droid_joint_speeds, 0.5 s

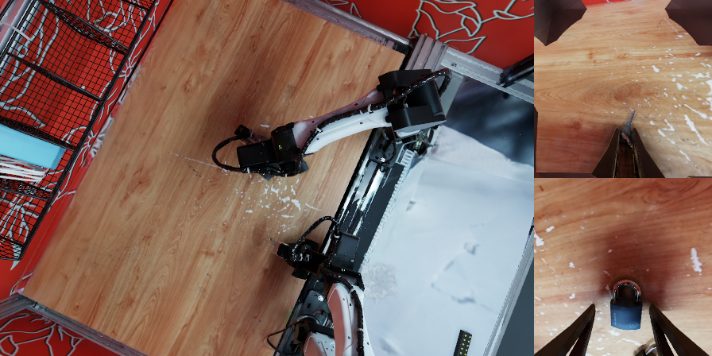R joints 40 111 72 -42 5 49, 299 -76 16, 17 2 -99, -17 -98 -5, 68. L joints -81 88 27 -26 -52 -81, 157 137 16, 79 10 -61, 5 -99 -9, 18. Camera 251 39 872, 3 -7 -100, -90 -43 0

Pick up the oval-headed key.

[-0.02, -0.04, 0.19, -0.40, -0.10, -0.06, 0.22, 0.14, -0.21, 0.21, 0.20, 0.14, 0.73, 1.00]
